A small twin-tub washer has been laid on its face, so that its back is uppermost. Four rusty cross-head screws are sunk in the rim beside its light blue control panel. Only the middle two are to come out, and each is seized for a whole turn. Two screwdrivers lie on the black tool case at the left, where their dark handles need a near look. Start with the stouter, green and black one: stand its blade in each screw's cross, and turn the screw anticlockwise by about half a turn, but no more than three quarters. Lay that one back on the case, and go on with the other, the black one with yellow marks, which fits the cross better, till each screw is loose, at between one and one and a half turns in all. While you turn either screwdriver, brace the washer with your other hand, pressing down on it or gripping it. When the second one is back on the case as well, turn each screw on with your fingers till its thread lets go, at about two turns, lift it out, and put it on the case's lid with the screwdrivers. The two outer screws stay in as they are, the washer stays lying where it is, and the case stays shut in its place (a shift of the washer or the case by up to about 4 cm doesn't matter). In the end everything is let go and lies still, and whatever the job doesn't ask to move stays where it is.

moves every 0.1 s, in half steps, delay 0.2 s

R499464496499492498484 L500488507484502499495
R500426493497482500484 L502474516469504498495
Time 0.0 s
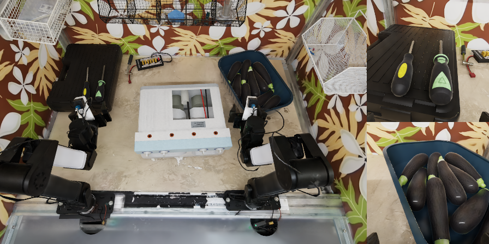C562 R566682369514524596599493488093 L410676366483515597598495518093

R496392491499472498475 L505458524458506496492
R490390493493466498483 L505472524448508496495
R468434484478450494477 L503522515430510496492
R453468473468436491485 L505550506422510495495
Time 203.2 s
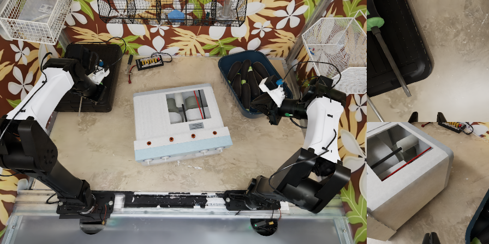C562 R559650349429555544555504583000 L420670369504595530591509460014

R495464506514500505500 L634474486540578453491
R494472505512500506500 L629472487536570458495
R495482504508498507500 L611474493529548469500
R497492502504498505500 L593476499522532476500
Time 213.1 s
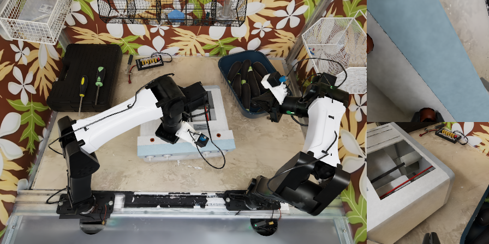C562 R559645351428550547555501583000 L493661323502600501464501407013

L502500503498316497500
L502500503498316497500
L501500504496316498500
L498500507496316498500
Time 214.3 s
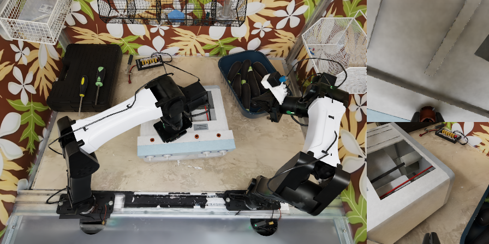C562 R559645351428550547555501583000 L494660322504600500579497561013

L495502506502478503517
L495502506502490503512
L495500506504494505500
L495500506
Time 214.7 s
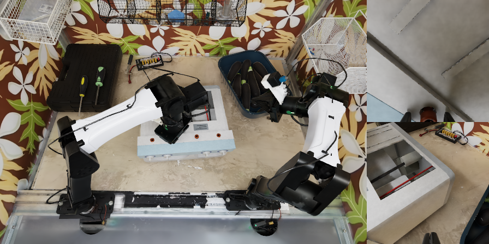C562 R559645351428550547555501583000 L494660322504600500561498580029

L494500505
L495492504506552501500
L495486504508602501500
L497488502508646501500
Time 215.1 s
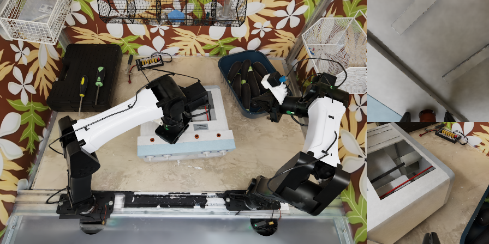C562 R559645351428550547555501583000 L494661322503600500560498580029

L497488500508668501500
L497488500508678501500
L497488500508684501500
L497488500508686501500
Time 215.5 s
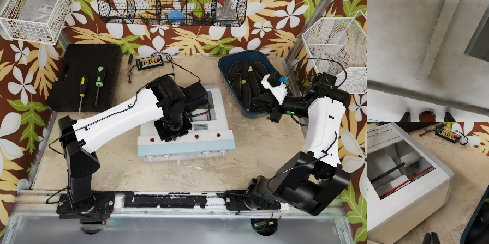C562 R559645351428550547555501583000 L493661323502600501595497532029

L497488500508688501500
L498488501508690501500
L500488500508692501500
L501488502508692501500
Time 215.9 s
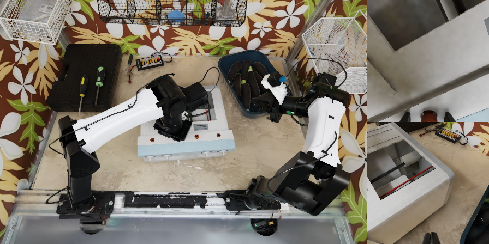C562 R559645351428550547555501583000 L493661323502600501586499450029

L503488500507694500500
L506488501507696500500
L506488501507696500500
L507488500506698498500
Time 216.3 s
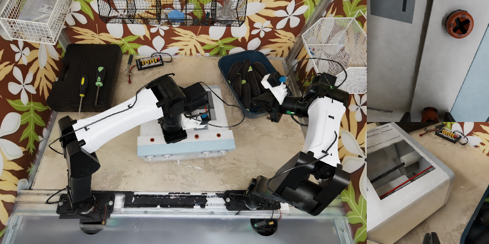C562 R559645351428550547555501583000 L492661323501600501519501402029

L507490500504700499500
L509492498504700499500
L509496498503702500500
L509498498502654499500
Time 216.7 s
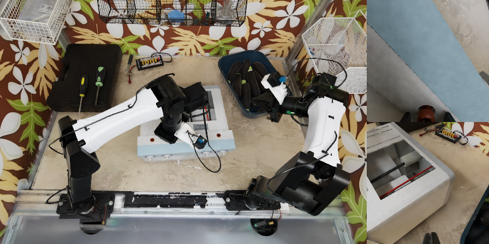C562 R559645351428550547555501583000 L492661323500600502439501421029

L508500497500604497500
L509500496499562496478
L509500496499534496478
L506500495498520497489
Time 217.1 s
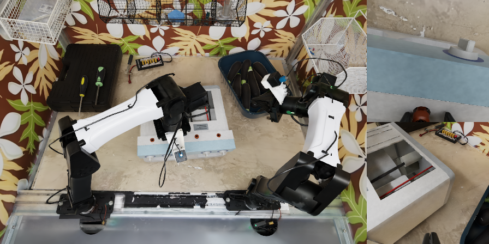C562 R559645351428550547555501583000 L492661324500600502403500475024

L500500493496514498500
L500500493496510498500
L500500493496506498500
L500500493495452496504
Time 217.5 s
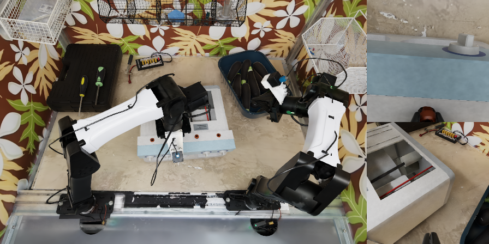C562 R559645351428550547555501583000 L493661324501600503401502484013

L500500493494400495500
L500500493492356496500
L501500494491334494500
L502498493491320494500
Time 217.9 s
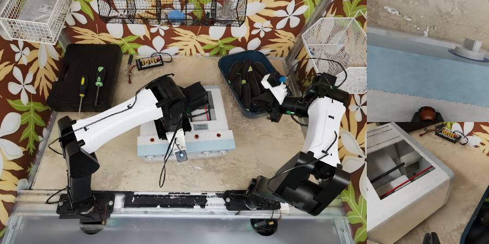C562 R559645351428550547555501583000 L493661324501600503407502465013

L504498495492314493500
L505498496492310493500
L506498498494306492500
L508498501494302492500
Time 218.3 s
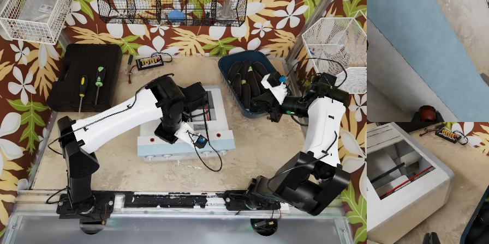C562 R559645351428550547555501583000 L492661323501600502458502409013

L508498501495300494500
L508498504495294494500
L508498507496292495500
L508498507496288495500
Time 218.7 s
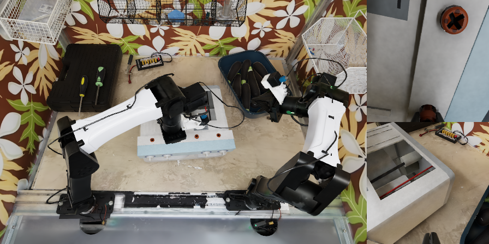C562 R559645351428550547555501583000 L492660322501600500538500407013

L506498508498284497500
L505498511498282497500
L504498512499278498500
L501498512497274500500
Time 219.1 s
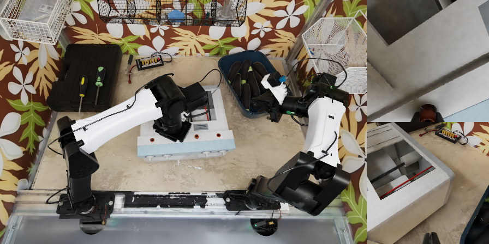C562 R559645351428550547555501583000 L493660321503600499593497464013

L499498513498272501500
L497498512500318503500
L495500511500366503500
L494500512502412503514
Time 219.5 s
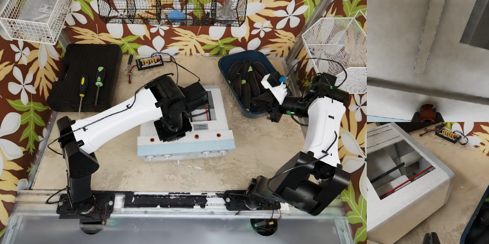C562 R559645351428550547555501583000 L494660321504600499590497544013

L493500510504450505507
L492500509504470505500
L493500508504482505500
L493500508504488505500
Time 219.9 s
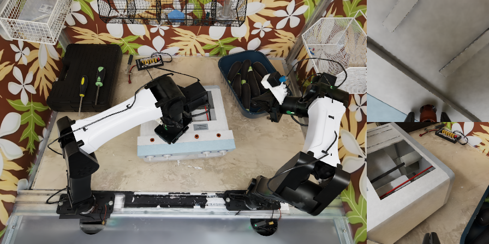C562 R559645351428550548555501583000 L494660322504600499565498576021

L493500508504492505500
L496500505502496503500
L499498506501498502488
L502498503502500499488
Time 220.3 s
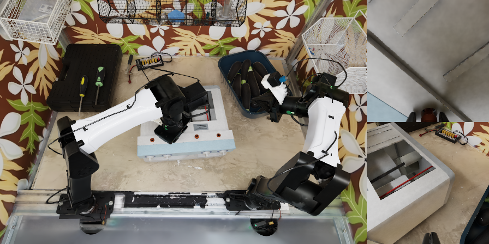C562 R559645351428550548555501583000 L493660322502600501560498580020

L501496502502502499495
L501496502502502499495
L501496502502502499495
L501492502
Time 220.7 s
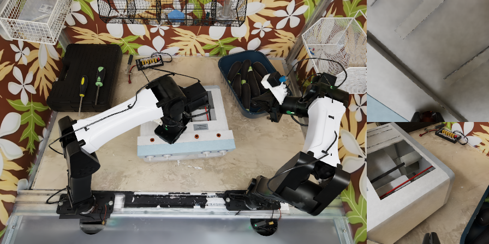C562 R559645351428550548555501583000 L493661322501600501559498581013

L501488502502502496490
L501484502504502495490
L500480500504502492504
L500480500504500492500
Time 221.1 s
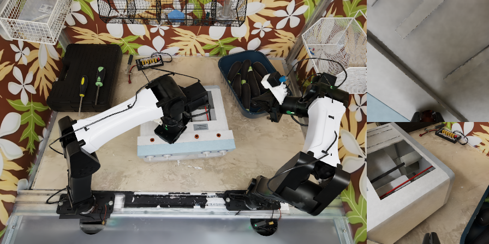C562 R559645351428550548555501583000 L493660322501600501559498581013

L501480502504500492500
L501480502504502492490
L500480500504502492490
L500480500504502492504
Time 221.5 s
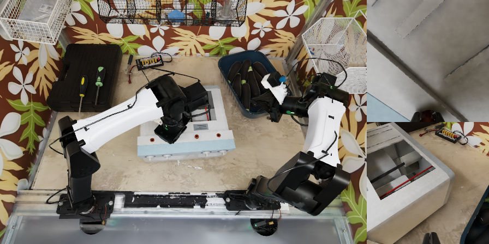C562 R559645351428550548555501583000 L493660322501600501559498581013

L501482502504500492500
L501482502504500492500
L501484502504502495490
L500484500504500495490
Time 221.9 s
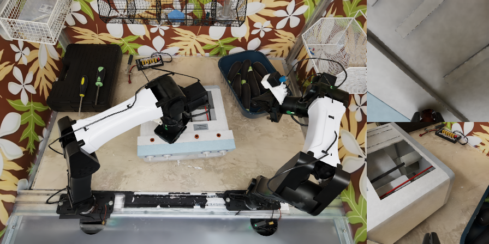C562 R559645351428550548555501583000 L493660322502600501559498581013

L501484502504500495504
L501494502500500497500
L501502502500500500500
L503502500500500500517
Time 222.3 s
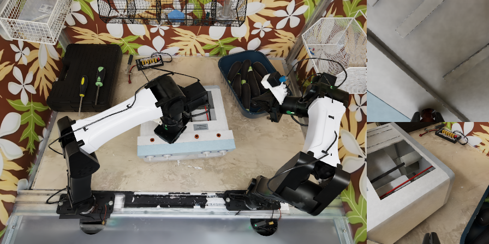C562 R559645351428550548555501583000 L493660322502600501559498581013

L503502500500500500517
L501506502498500501512
L503520500496500505500
L504528502494502509500
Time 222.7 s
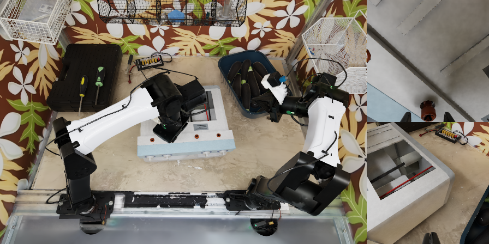C562 R559645351428550548555501583000 L493657322505600503559494581029

L504528499494502509500
L504524499497552510500
L502514499502600509500
L499504498505642506500
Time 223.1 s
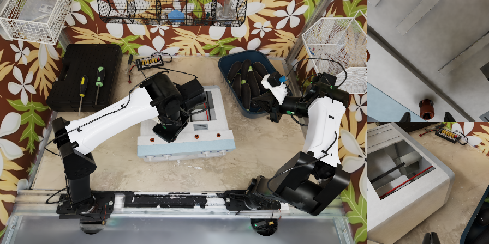C562 R559645351428550548555501583000 L493658323505600503560495580029

L498498497506662505500
L498498497506672505500
L498498497506678505500
L498500497508680507500
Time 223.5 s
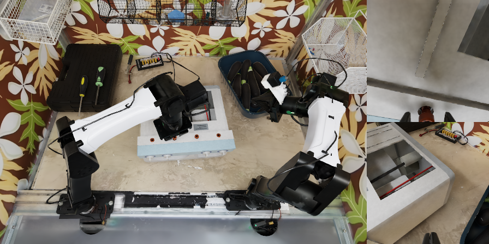C562 R559645351428550548555501583000 L494659323504600502595496530029

L498502497508682507500
L498504497505682506500
L498506497506684508500
L498510497502634506500
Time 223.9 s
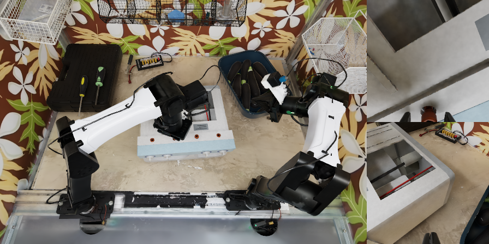C562 R559645351428550548555501583000 L493659323504600502585498448029

L499512498501584504500
L500512497500544503478
L500512497500522503478
L500512497498512504490
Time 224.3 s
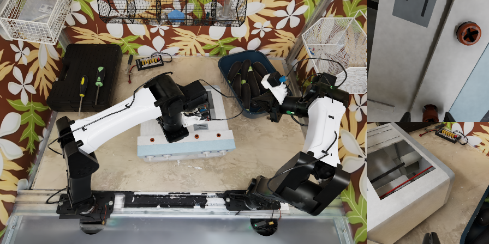C562 R559645351428550548555501583000 L493659323503600502539501408024

L499512498498506504495
L499512498500504503495
L499512498500502503495
L497510500497450502490
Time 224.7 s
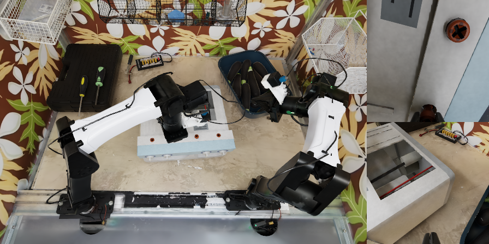C562 R559645351428550548555501583000 L493659323504600502533500406013

L496510498494400502490
L496510498493356500490
L497510500492334499490
L497510500492320499504
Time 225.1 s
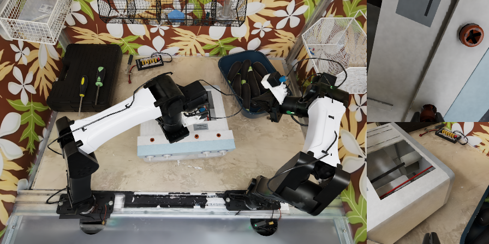C562 R559645351428550548555501583000 L493659323504600502552500415013

L497510500492314499500
L496510498490310500490
L497510500489306498490
L497508500490302497504
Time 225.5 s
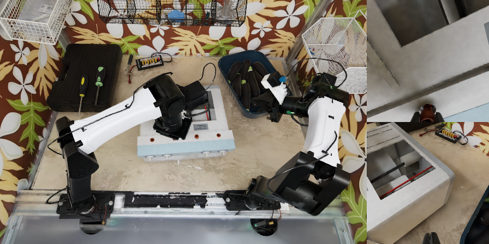C562 R559645351428550548555501583000 L493659323504600502597497475013

L500510500490298497500
L500510500492344499500
L500510500494390499490
L500510500496432501514
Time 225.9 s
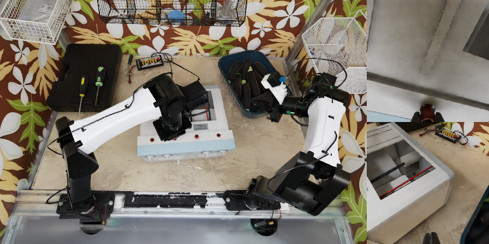C562 R559645351428550548555501583000 L493659323503600502586496552013

L500510500497460502507
L500510500497476502500
L500506500498484501500
L497502500498488501500
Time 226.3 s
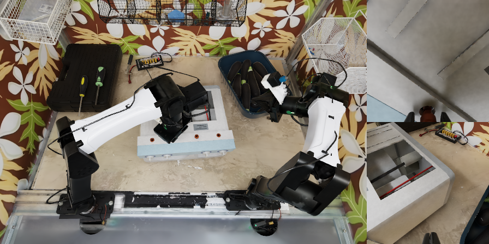C562 R559645351428550548555501583000 L493660323503600502564497577021

L497500500498492501500
hold
L497500500498498501488
L497500500498500501488
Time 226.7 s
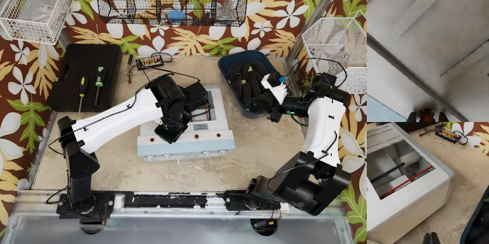C562 R559645351428550548555501583000 L494660323502600502560497580020

L499498498500500500494
L499498498500502500495
L499498498500502500495
L499494498
L499490498
L499486498502502496490
L496482498504502495490
L496482498504502495490
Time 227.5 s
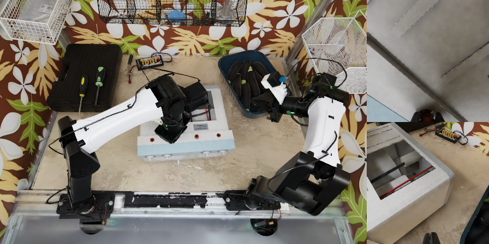C562 R559645351428550548555501583000 L494660323502600502559497581013

L496482498504502495490
L498482497504502495490
L498482497504502495490
L496482498504502495490
L496482498504502495490
L497484500
L499490498
hold
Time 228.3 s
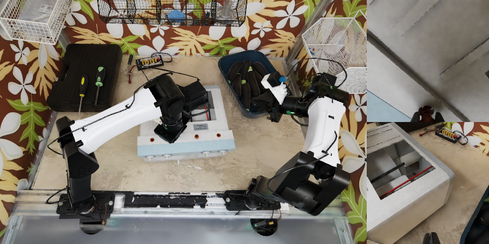C562 R559645351428550548555501583000 L493659323504600503559495581013

L499506498
L499506498
L499506498
L499506498
L499506498
L499504498
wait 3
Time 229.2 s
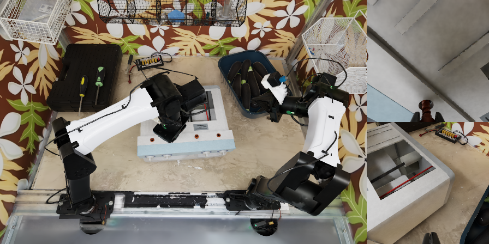C562 R559645351428550548555501583000 L493657323505600504559494580013

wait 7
L498494501499500498490
L498484501502500496490
L499476498504500492490
L499466498505500489490
L499458498506500488490
L499450498508500484490
L479414513525526469490
L463382527542550456490
L443398581551552458490
L440432631554544465490
L439476664552534479490
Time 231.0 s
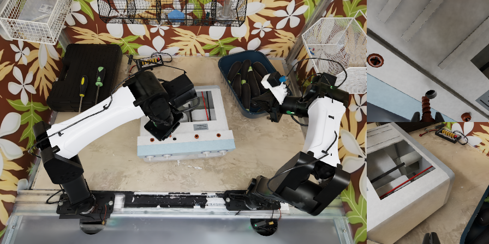C562 R559645351428550548555501583000 L487649324514598510567483572013

L444500670552532489490
L433492658554532493490
L422474651558532492490
L407466637562532497490
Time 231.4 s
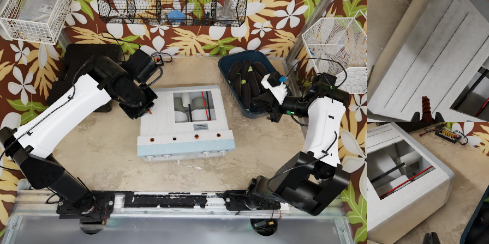C562 R559645351428550548555501583000 L470649345519595524574471561013

L397466630566530502490
L389476616566530509490
L382484609565528514490
L374486599564526520490
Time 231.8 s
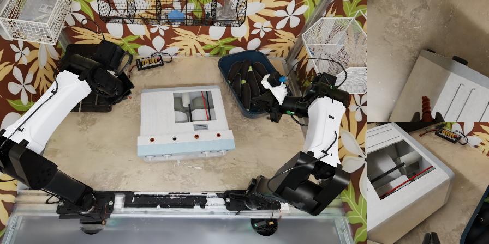C562 R559645351428550548555501583000 L449654362516591537580466549013

L368482594565526524490
L361478582565524532490
L357474572564524537490
L353470556563522546490
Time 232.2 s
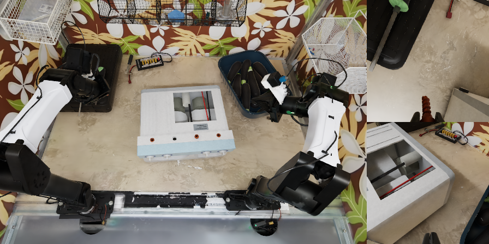C562 R559645351428550548555501583000 L423663370507587549587470540013

L348466547561522549490
L345464532557520557490
L342460524555520561490
L382462562548518549490
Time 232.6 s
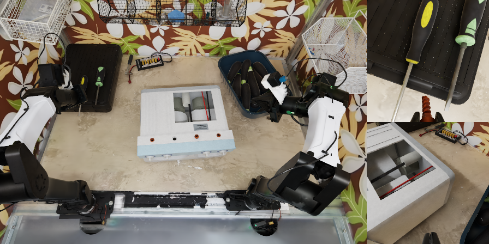C562 R559645351428550548555501583000 L397671370493581558593484534013

L418462602545518534490
L448466635541518522490
L454474640539516516490
L466466619539512513490
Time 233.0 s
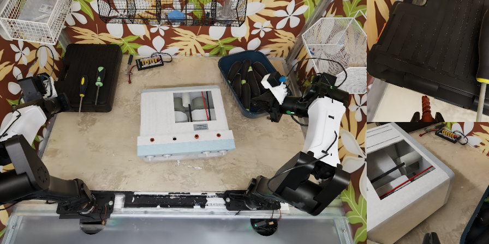C562 R559645351428550548555501583000 L378679371482576563595498530013

L481480589534510510490
L490488557528508507490
L496494542524506505490
L501494532517506503490
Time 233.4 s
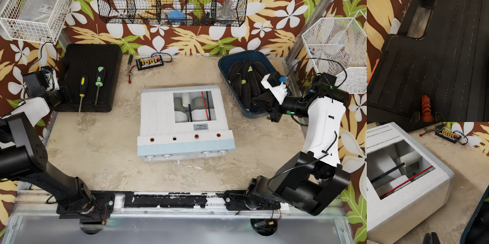C562 R559645351428550548555501583000 L373681384481570569596500526013

L504494522516506501490
L504494519513506501490
L506494518512506499490
L506494518510506500504
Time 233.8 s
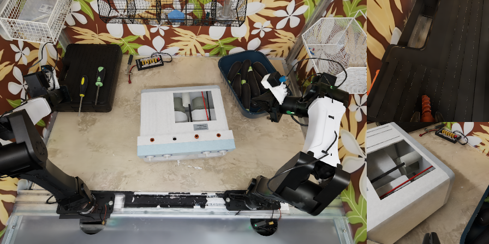C562 R559645351428550548555501583000 L372681386480566572597501526013

L506494518510506500490
L506492515510506500495
L505492511507504500495
L506492508507504500495
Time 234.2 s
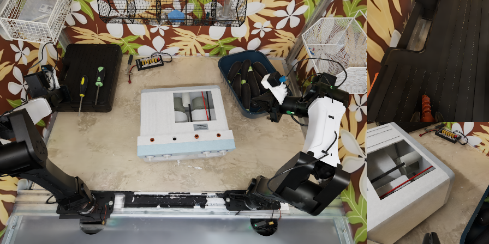C562 R559645351428550548555501583000 L372682387480565573597501525013

L502492506
L501492504
L500492503
L500492503
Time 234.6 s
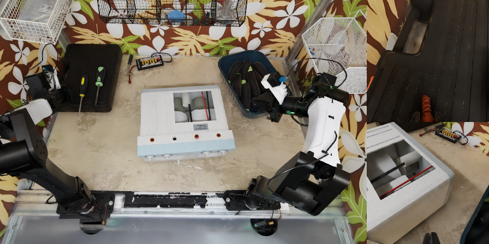C562 R559645351428550548555501583000 L373682388482564575597499524013

L497492502
L497492502
L497492502
L497494502
L497494502
L497494502
L497494502
L497494502
L497494502
L497494502
L498494501
L498496501
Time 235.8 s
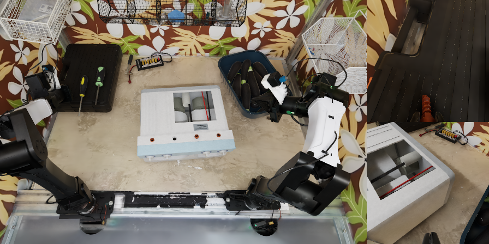C562 R559645351428550548555501583000 L373681388483563576597499523013

L498496501
L498496501500498500517
L498496501500498500517
L498496501500498500512
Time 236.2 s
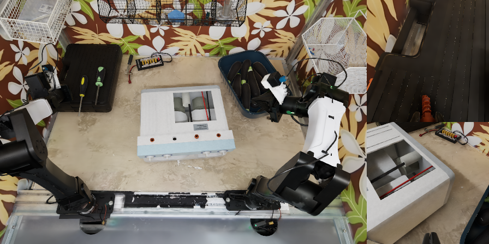C562 R559645351428550548555501583000 L373681389483563576597499523015

L498496501
hold
hold
L501476492
